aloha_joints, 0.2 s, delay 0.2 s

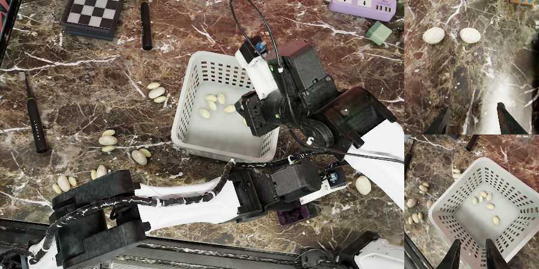R joints 35 76 68 -45 -7 8, 280 -87 214, 41 44 -80, 52 -83 -20, 29. L joints -72 122 81 -7 4 1, 139 -223 54, 11 -66 -74, -97 -22 5, 54. Camera -10 -7 883, 33 0 -94, -1 -100 -1
[-1.264, 2.130, 1.416, -0.121, 0.071, 0.016, 0.56, 0.608, 1.329, 1.194, -0.793, -0.131, 0.144, 0.30]

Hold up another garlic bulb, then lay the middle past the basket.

[-1.253, 1.902, 1.169, -0.115, 0.033, -0.060, 0.56, 0.608, 1.329, 1.194, -0.793, -0.131, 0.144, 0.30]
